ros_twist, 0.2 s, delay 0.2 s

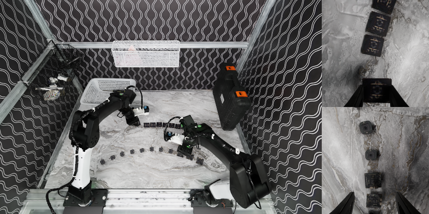R 228 -172 87, 12 24 -96, 94 -35 3, 62. L 406 94 64, 1 -30 -95, -94 -32 9, 37. Camera -125 -62 879, 63 0 -78, 0 -100 0

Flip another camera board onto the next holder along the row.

right_twist: {linear: {x: 0.033, y: 0.050, z: 0.070}, angular: {x: 0.63, y: -0.32, z: 0.10}}
right_gripper: {position: 0.066}
left_twist: {linear: {x: -0.052, y: -0.018, z: 0.071}, angular: {x: -0.61, y: 0.10, z: 0.39}}
left_gripper: {position: 0.032}
